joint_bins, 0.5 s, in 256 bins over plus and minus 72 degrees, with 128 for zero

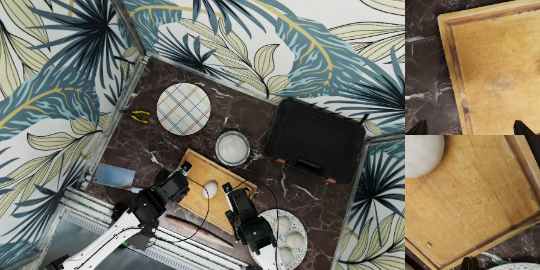R joints 47 103 84 -66 1 -7, 241 -47 109, 4 6 -100, 80 -59 -1, 0. L joints -25 69 50 -51 -5 -10, 239 209 113, 31 -7 -95, -26 -97 -2, 79. Camera 331 141 909, 14 6 -99, 42 -91 0

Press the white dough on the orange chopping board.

138 155 167 112 128 118 0 145 126 126 127 133 142 223
